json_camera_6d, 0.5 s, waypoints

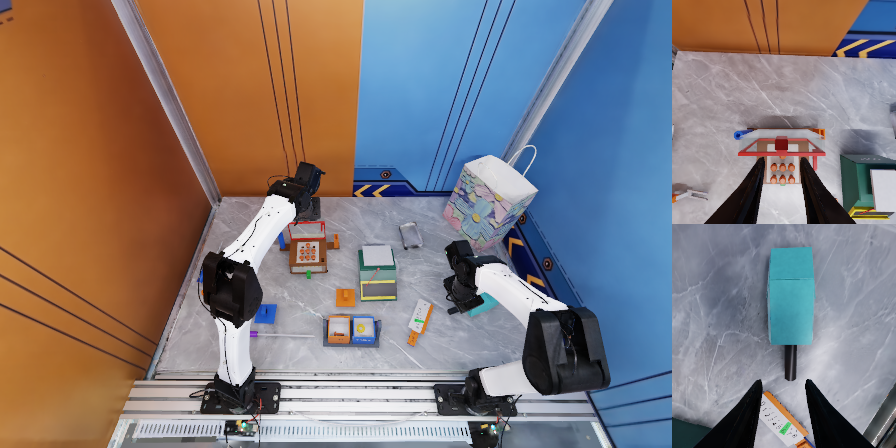R 377 233 859, 23 53 81, 34 74 -58, 44. L -98 -35 890, -2 11 99, 100 -3 3, 36. Camera 879, 0 -64 -76
{"right": {"position": [0.377, 0.233, 0.859], "rotation": [0.913, -0.409, 0.009, 0.338, 0.741, -0.581], "gripper": 0.044}, "left": {"position": [-0.098, -0.035, 0.890], "rotation": [-0.033, -0.993, 0.114, 0.999, -0.030, 0.027], "gripper": 0.036}}

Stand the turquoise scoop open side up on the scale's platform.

{"right": {"position": [0.379, 0.240, 0.854], "rotation": [0.913, -0.407, 0.010, 0.327, 0.717, -0.616], "gripper": 0.043}, "left": {"position": [-0.097, -0.034, 0.893], "rotation": [-0.032, -0.993, 0.115, 0.999, -0.029, 0.026], "gripper": 0.036}}
